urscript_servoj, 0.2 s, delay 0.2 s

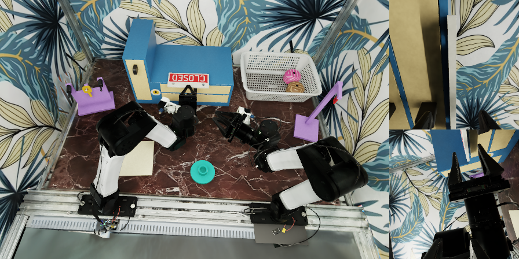R joints 25 84 16 72 -33 106, 285 -69 188, 53 85 5, -19 18 -97, 26. L joints -47 117 51 68 -48 -89, 425 41 153, 100 2 1, -1 1 100, 45. Camera -173 6 848, 52 0 -86, 4 -100 2
servoj([0.4385, 1.4622, 0.2878, 1.2500, -0.5714, 1.8453]) # right
rq_move(181) # right
servoj([-0.8152, 2.0387, 0.8936, 1.1863, -0.8371, -1.5554]) # left
rq_move(128) # left

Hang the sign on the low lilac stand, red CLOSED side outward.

rq_move(182) # right
servoj([-0.7720, 2.0698, 0.9547, 1.1294, -0.7833, -1.5603]) # left
rq_move(131) # left
